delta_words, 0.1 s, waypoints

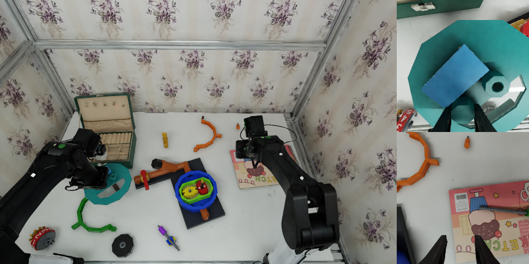R 195 736 530, 0 85 53, 100 1 -1, 34. L -323 719 372, 2 99 16, 100 -1 -5, 26. Camera 867, 1 76 65, 100 -2 0

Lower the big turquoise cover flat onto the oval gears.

R left 1 down 1 ccw 1 open 1 L right 66 up 20 away 5 ccw 2 close 26
